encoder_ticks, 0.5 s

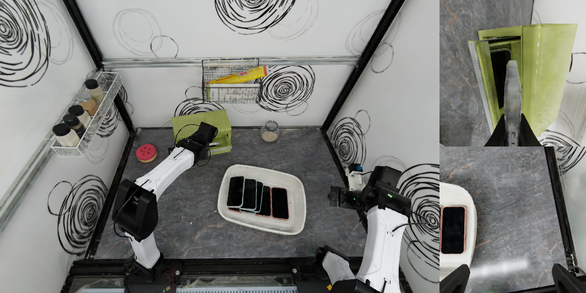R joints -32 52 58 -67 -11 -20, 197 -388 203, 50 -9 -86, -16 -99 1, 93. L joints -28 101 87 -37 -29 -118, 448 153 204, 71 17 -68, 68 10 73, 10. Camera -126 64 887, 64 -1 -77, -2 -100 0
1683,2644,2705,1287,1925,1820,93,1732,3202,3037,1628,1721,701,10

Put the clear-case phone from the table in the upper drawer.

1676,2646,2689,1291,1919,1809,94,1732,3202,3037,1628,1721,701,0
